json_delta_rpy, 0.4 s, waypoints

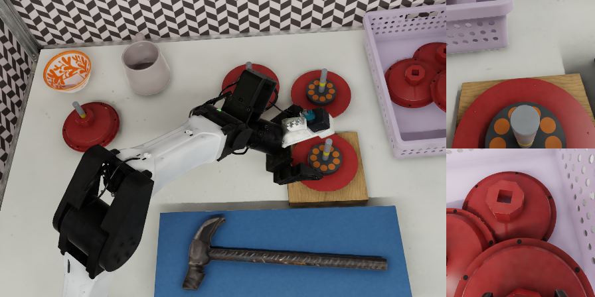R 555 -387 84, 69 -3 -72, -3 -100 1, 38. L 389 -83 79, 0 -82 -58, -100 -1 0, 90. Camera -3 -6 847, 46 11 -88, 6 -99 -10

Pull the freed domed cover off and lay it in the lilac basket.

{"right": {"position": {"x": -2.1, "y": -2.1, "z": -6.6}, "rotation": {"roll": 0.5, "pitch": -0.2, "yaw": -0.5}, "grip": 0.00}, "left": {"position": {"x": 5.1, "y": -12.8, "z": -22.4}, "rotation": {"roll": 0.7, "pitch": 0.7, "yaw": 0.8}}}
